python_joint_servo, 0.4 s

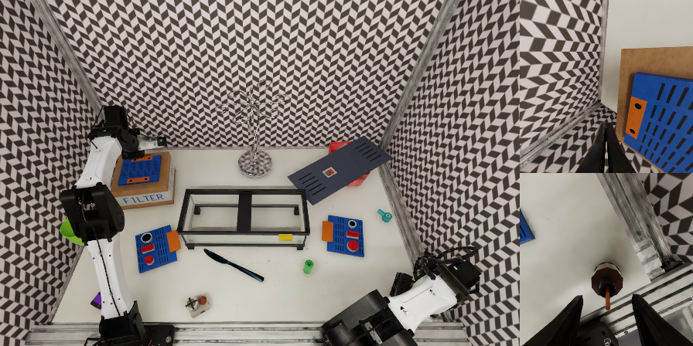R joints -64 56 32 -53 -9 -34, 99 -451 70, 23 -13 -96, -50 -87 0, 65. L joints 10 133 129 -48 1 92, 590 404 172, 61 8 -79, -78 -10 -62, 0. Camera -119 -37 889, 63 0 -78, 0 -100 -1
right.servo_j([-1.121, 0.975, 0.561, -0.928, -0.159, -0.585])
right.gripper.move(0.065)
left.servo_j([0.171, 2.317, 2.258, -0.836, 0.025, 1.607])
left.gripper.move(0.000)

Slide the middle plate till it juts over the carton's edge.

right.gripper.move(0.066)
left.servo_j([0.181, 2.334, 2.238, -0.805, 0.030, 1.615])
